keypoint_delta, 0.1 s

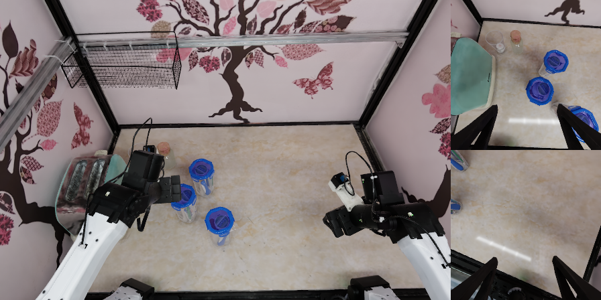R 306 695 328, -19 87 45, 92 0 40, 83. L -201 628 389, -2 77 63, 100 -2 6, 91. Camera 882, -2 77 64, 100 2 0

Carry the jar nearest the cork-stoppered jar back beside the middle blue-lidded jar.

R500500500504500502496500499 L501503503501502501492499499
